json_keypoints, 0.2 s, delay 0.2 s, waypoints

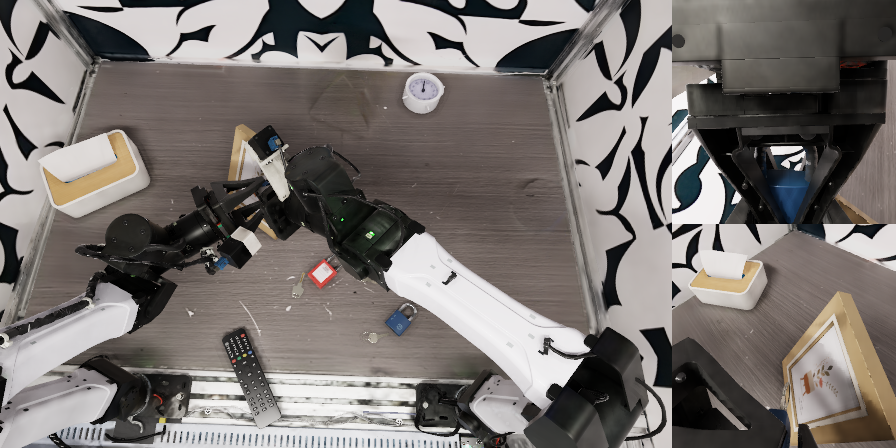R 318 62 222, 48 68 -56, 74 -65 -16, 23. L 309 68 226, 56 -82 5, -43 -35 -83, 37. Camera 66 -47 777, 34 0 -94, 3 -100 1
{"right": {"points": [260.6, -19.4, 288.9, 302.2, 76.1, 225.5, 334.2, 47.9, 218.8]}, "left": {"points": [241.8, 166.9, 219.0, 297.2, 58.0, 201.6, 321.7, 78.0, 249.4]}}

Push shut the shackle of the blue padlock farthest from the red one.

{"right": {"points": [254.3, -29.0, 295.0, 296.3, 66.2, 231.4, 328.8, 37.4, 224.9]}, "left": {"points": [247.7, 171.8, 207.2, 318.6, 74.8, 199.4, 327.6, 82.1, 215.7]}}
